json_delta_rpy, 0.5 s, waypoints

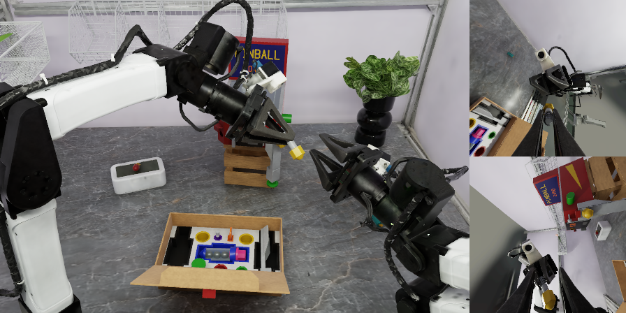R 232 -158 270, 78 57 24, 5 34 -94, 36. L 218 -86 304, -21 -86 -46, -56 -28 78, 12. Camera -357 22 678, 81 -3 -58, -4 -100 0

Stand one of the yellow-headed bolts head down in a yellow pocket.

{"right": {"position": {"x": 92.4, "y": 28.5, "z": -74.4}, "rotation": {"roll": -18.8, "pitch": 2.8, "yaw": -4.0}, "grip": 0.45}, "left": {"position": {"x": 9.4, "y": 76.8, "z": -81.6}, "rotation": {"roll": 13.8, "pitch": -20.7, "yaw": -5.5}, "grip": 0.00}}
